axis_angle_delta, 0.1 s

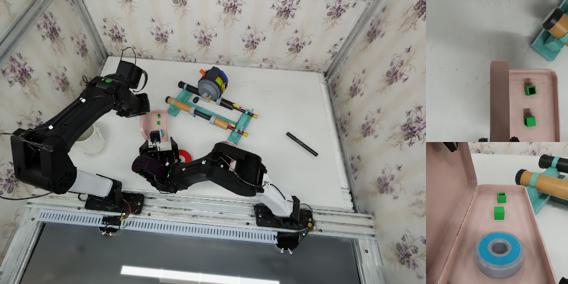R 228 178 80, 93 25 -26, 25 -97 -4, 83. L 309 248 156, 42 -1 -91, 24 -96 12, 14. Camera -188 -47 839, 50 3 -87, 9 -100 2

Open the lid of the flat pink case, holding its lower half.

right position: -1.9 -0.5 0.1; rotation: -0.98 0.02 0.21 2.1
left position: -0.3 0.0 -0.3; rotation: -0.34 0.87 0.35 1.1; gripper: 0.0
